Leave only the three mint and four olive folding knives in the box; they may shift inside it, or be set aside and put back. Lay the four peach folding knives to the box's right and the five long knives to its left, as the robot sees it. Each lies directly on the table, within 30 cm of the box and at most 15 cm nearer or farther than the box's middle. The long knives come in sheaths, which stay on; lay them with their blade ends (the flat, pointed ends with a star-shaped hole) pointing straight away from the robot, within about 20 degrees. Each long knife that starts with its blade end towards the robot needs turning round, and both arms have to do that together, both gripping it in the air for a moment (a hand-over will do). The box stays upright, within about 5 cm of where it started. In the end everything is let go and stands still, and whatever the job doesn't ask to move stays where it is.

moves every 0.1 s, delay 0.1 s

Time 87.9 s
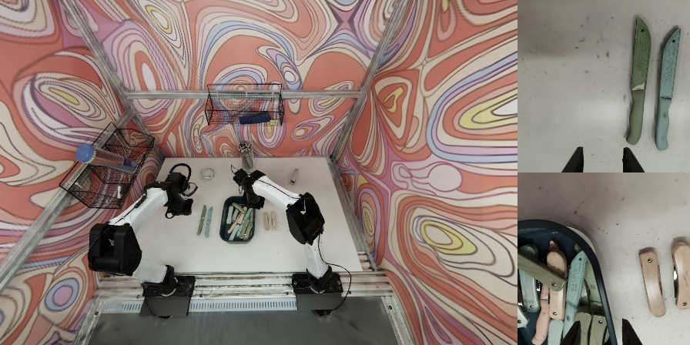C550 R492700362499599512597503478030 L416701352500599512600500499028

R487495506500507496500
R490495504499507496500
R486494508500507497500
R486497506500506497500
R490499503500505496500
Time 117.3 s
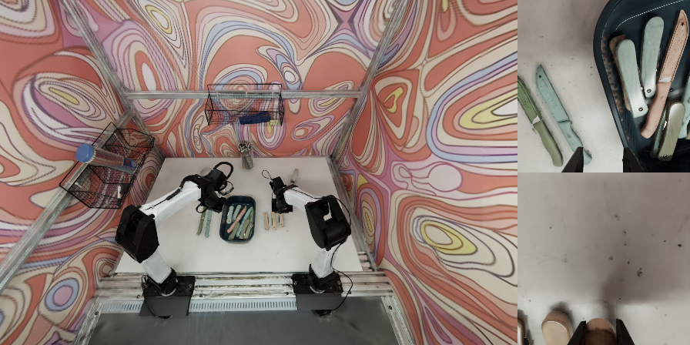C550 R529720365499598521600501500022 L457699357506599512593499464028

R502515492495499500490 L527499501499506502500
R502508495497499500490 L523499500499505502500
R501502499 L520500499499505502500
L521499501499505502500
L520500500499505501500
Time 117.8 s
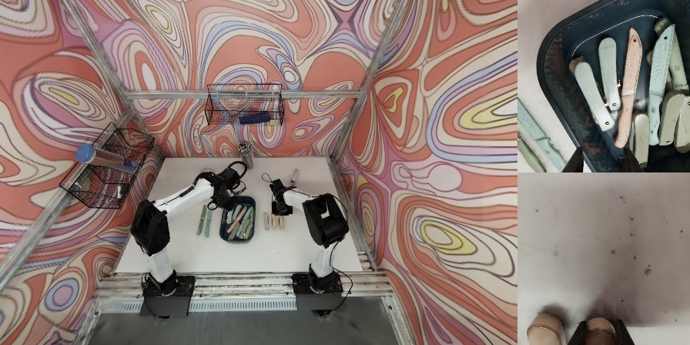C550 R529724363499599517600501502022 L468698358507599512589499455028

L516500500499504501500
L510501499499503502500
R501500500500500500514 L509501499499503502500
R501500500500500500509 L510501499499503501500
R501500500500500500508 L510501499499503501500
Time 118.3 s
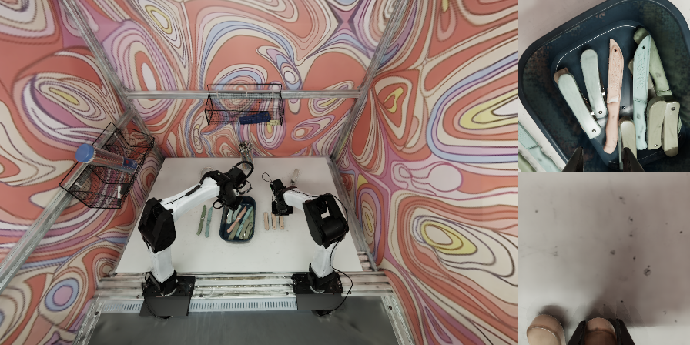C550 R530724363499599517600501502032 L473698358507599511588499452028

L511500499499503501500
L512500499499504501500
L510501499499503501500
L506502498499503501500
L503502498
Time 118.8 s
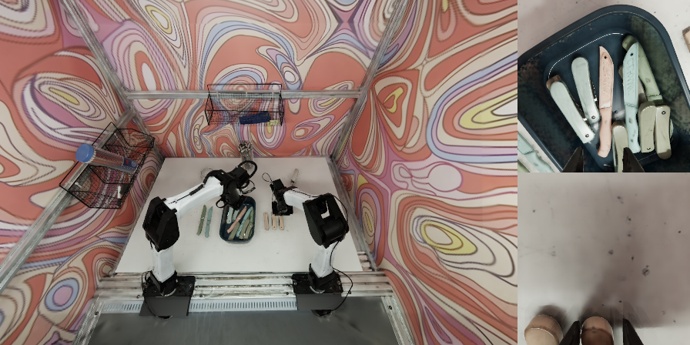C550 R530724363499599517600501502031 L476698359508599511587499450028

L502502498
L502502498
L502502498
L503502498
L502501499
hold
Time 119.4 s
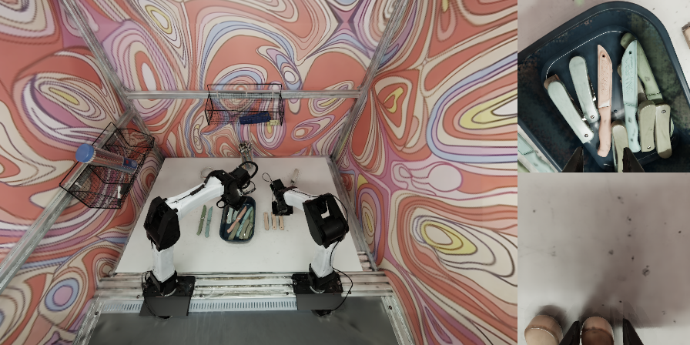C550 R530724363499599517600501502031 L476698358507599510586499449028

hold
hold
R499488498 L501508502501499500495
R498477495 L501516503502499499495
R498464493 L502530506504499498500
R498451493 L502543507505499498500
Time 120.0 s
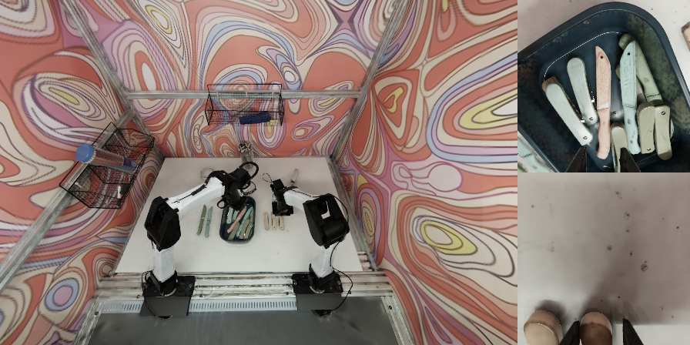C550 R530721361500599516600500502031 L476702358507599510586499449024

R498455497 L503536509505499497500
R502459490500501500500 L506531513506499497500
R507467482497501499500 L507527515506499496500
R509469479496501499500 L505527512505499497500
R507471484497501499500 L502524509504499498500
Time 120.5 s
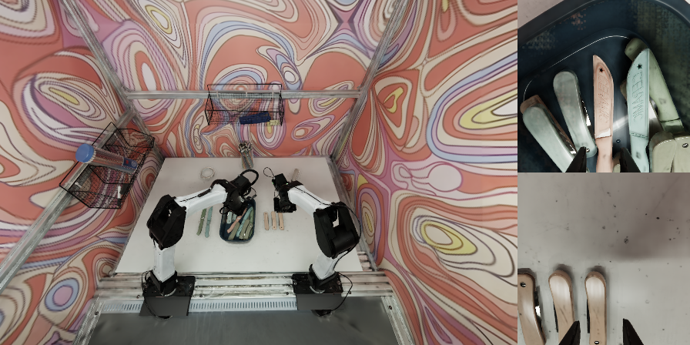C550 R532708358499599516600500502031 L477714360509599513586499449024

R507476487497501500500 L502521508503499499500
R507481487 L502519508503499499500
R508484487497500500500 L501518507
R507485490 L499517504
R504488493 L498515503
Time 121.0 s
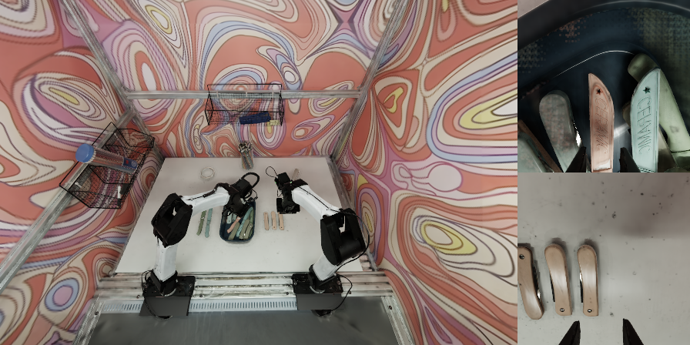C550 R534703354500599513600500501031 L479720361510598515586499449024

R502491496 L498514503
R500492497 L498513503
R500491498 L498514502
R500492499 L497514502
R500492499 L497512501
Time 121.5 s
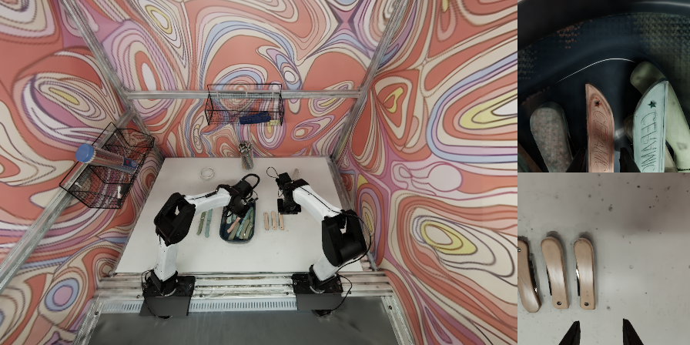C550 R535703353500599511600500501031 L479723362511598515586499449024

R500492500 L496510501
R499493501 L496507500
R499495502 L496507500
R499498502 L496507500
L496507500
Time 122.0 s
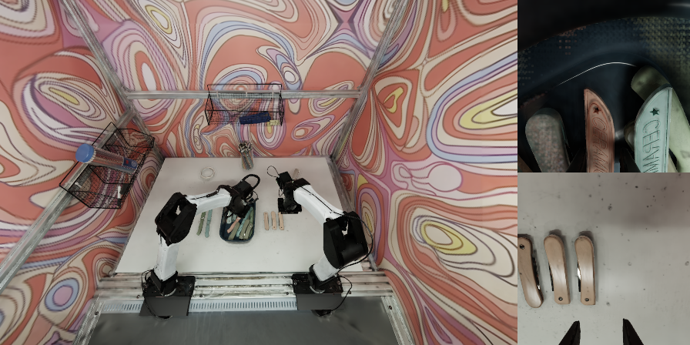C550 R535701353499599512600500502031 L480724363511598516586499449024

L496506499
L496506499
L496506499
L496506499
L496506499
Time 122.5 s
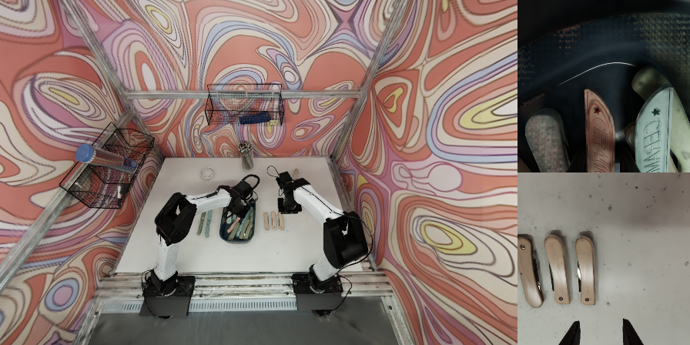C550 R535700353499599512600500502031 L480724363511598516586499449024

L496506499
L496506499
L496506499
L496506499
L496506499
L496506499
L496506499
L496506499
L496506499
L496506499
L496506499500500501476
L496506499500500501476
L497506498499500501483
L497506498499500501483
L497506498499500501483
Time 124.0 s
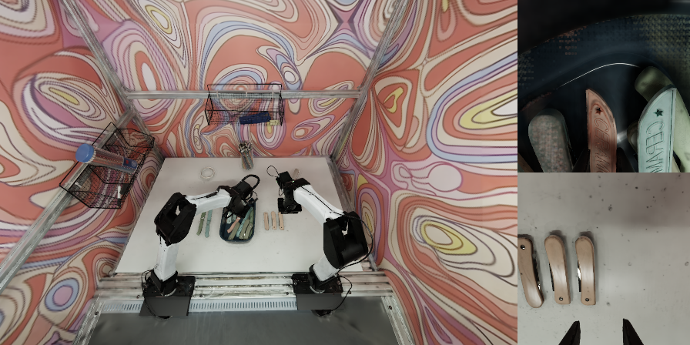C550 R535700353499599512600500502031 L479724363511598517586500449018

L498497498
L497489498
L498470497
L499451496
L500434497
L501422498
L500428498502500498490
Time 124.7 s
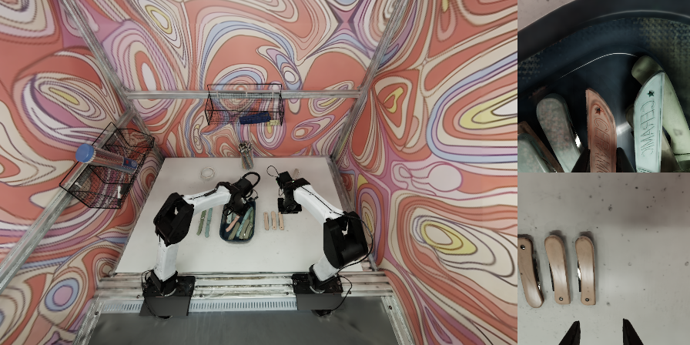C550 R535700353499599512600500502031 L479714363509598515586500449018

L498441495
L496462493
L495474492
L497478495
L499478498
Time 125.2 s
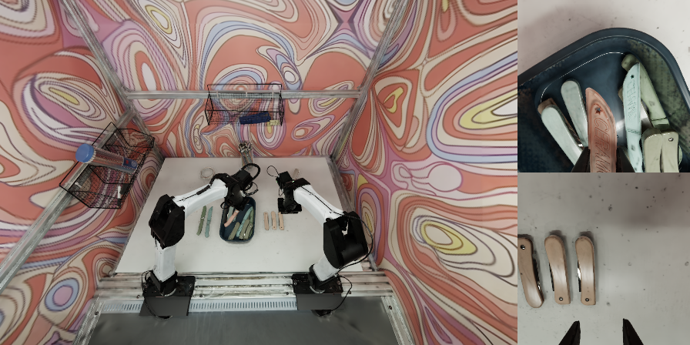C550 R535700353499599512600500502031 L478705362507599514586501449018

L501477500503500497490
L502477501503500497490
L502478501503500497490
L503483502503500497490
L501491500
